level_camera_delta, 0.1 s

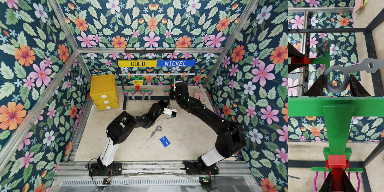R 220 635 588, -4 44 89, 100 1 4, 16. L 182 714 537, 63 7 77, -6 100 -5, 39. Camera 886, 0 77 63, 100 0 0

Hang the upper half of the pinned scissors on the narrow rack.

R500500500500500500487 L498484505504499496488
